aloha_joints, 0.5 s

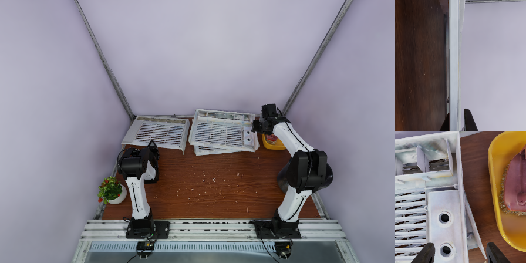R joints 2 108 93 -40 4 14, 493 -291 165, 55 -3 -83, -20 -98 -9, 56. L joints 3 124 33 88 -10 -90, 463 354 76, 98 20 -7, 7 0 100, 11. Camera -112 53 891, 63 2 -78, 0 -100 -2
[0.061, 2.170, 0.581, 1.537, -0.166, -1.569, 0.11, 0.040, 1.890, 1.631, -0.698, 0.064, 0.250, 0.60]

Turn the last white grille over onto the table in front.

[0.063, 1.898, 0.558, 1.327, -0.160, -1.580, 0.00, 0.040, 1.890, 1.631, -0.698, 0.064, 0.250, 0.60]
